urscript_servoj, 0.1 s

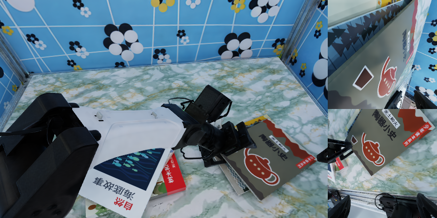R joints -43 70 57 -87 -28 -27, 164 -348 161, 23 43 -87, -27 -83 -49, 93. L joints -53 129 92 -12 28 -64, 266 -196 58, -6 -74 -67, 2 -68 74, 93. Camera 21 3 542, 65 -2 -76, -7 -100 -3
servoj([-0.7553, 1.2216, 1.0022, -1.5117, -0.4961, -0.4706]) # right
rq_move(0) # right
servoj([-0.9336, 2.2533, 1.6090, -0.2095, 0.4956, -1.1240]) # left
rq_move(2) # left

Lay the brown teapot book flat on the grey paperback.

servoj([-0.7405, 1.2192, 0.9964, -1.5045, -0.4944, -0.4602]) # right
servoj([-0.9452, 2.2120, 1.5908, -0.3210, 0.4213, -1.0632]) # left
rq_move(1) # left
